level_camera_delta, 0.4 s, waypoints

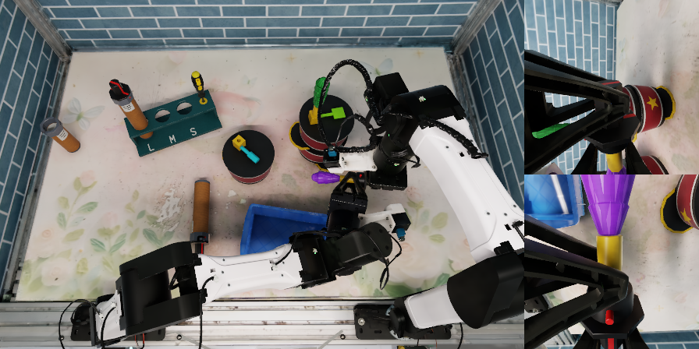R 222 678 258, 1 100 -6, 13 6 99, 20. L 173 682 257, 26 26 93, 3 96 -28, 27. Camera 845, -1 93 37, 100 1 0

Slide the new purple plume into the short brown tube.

R498500509505501502488 L488488466500499501501
